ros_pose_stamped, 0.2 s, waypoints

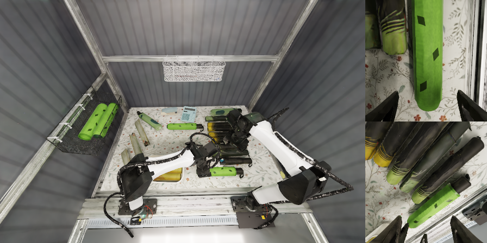R 255 -223 183, 4 -3 -100, -74 -68 -1, 63. L 168 -76 88, 0 -36 -93, -100 1 0, 72. Camera -53 57 795, 63 -1 -77, -2 -100 -1
right_pose: {position: {x: 0.2545, y: -0.2232, z: 0.1830}, orientation: {x: 0.916, y: -0.401, z: 0.023, w: 0.004}}
right_gripper: {position: 0.0625}
left_pose: {position: {x: 0.1676, y: -0.0757, z: 0.0878}, orientation: {x: 0.693, y: -0.697, z: 0.128, w: 0.129}}
left_gripper: {position: 0.0723}

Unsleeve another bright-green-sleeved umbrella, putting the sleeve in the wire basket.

right_gripper: {position: 0.0633}
left_pose: {position: {x: 0.1674, y: -0.0890, z: 0.0594}, orientation: {x: 0.694, y: -0.697, z: 0.128, w: 0.128}}
left_gripper: {position: 0.0733}
